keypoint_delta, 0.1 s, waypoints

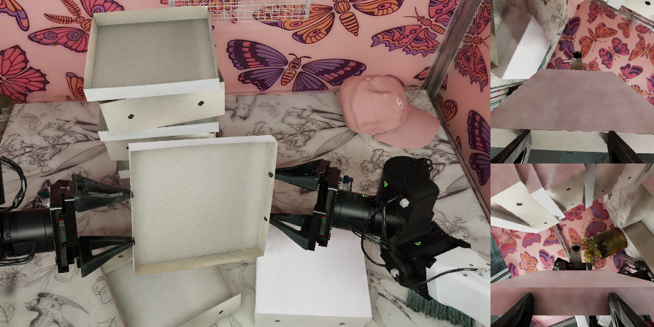R 54 545 371, -96 8 28, -5 90 -44, 75. L -160 517 313, 93 22 30, 6 -89 46, 74. Camera 803, 1 78 62, 100 -1 0

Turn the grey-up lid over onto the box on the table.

R522482459504441436490459521 L517475502520467420504495510
